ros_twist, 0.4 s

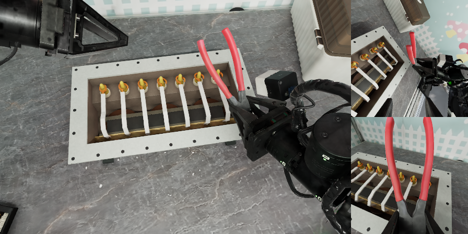R 288 -122 190, 85 38 -35, 41 -91 1, 32. L 345 89 315, 8 -87 -48, -54 -45 71, 42. Camera 102 23 565, 42 -5 -91, -9 -100 1

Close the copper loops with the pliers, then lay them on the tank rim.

right_twist: {linear: {x: 0.010, y: 0.058, z: 0.007}, angular: {x: -0.03, y: -0.10, z: 0.25}}
right_gripper: {position: 0.000}
left_twist: {linear: {x: -0.001, y: 0.001, z: -0.001}, angular: {x: 0.01, y: -0.01, z: -0.01}}
left_gripper: {position: 0.042}
